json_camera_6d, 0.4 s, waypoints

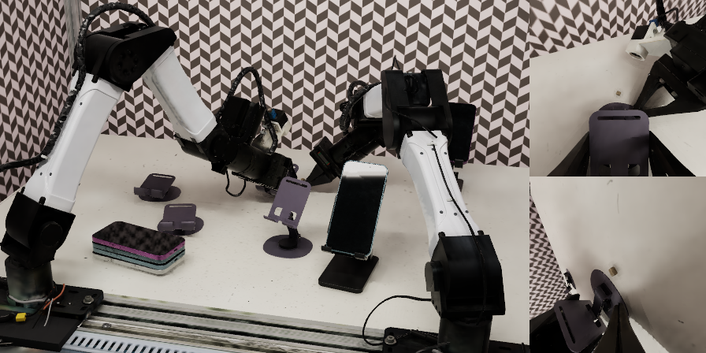R 84 15 1415, -70 56 44, 65 76 8, 0. L 31 -3 1392, 53 23 82, 78 24 -58, 58. Camera 562, 0 -93 -38
{"right": {"position": [0.084, 0.015, 1.415], "rotation": [0.286, -0.337, 0.897, 0.651, 0.755, 0.076], "gripper": 0.000}, "left": {"position": [0.031, -0.003, 1.392], "rotation": [0.327, -0.944, 0.050, 0.782, 0.240, -0.576], "gripper": 0.058}}

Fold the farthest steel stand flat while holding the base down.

{"right": {"position": [0.090, 0.045, 1.415], "rotation": [0.298, -0.282, 0.912, 0.677, 0.736, 0.006], "gripper": 0.000}, "left": {"position": [0.018, 0.026, 1.389], "rotation": [0.432, -0.874, 0.220, 0.782, 0.242, -0.575], "gripper": 0.041}}
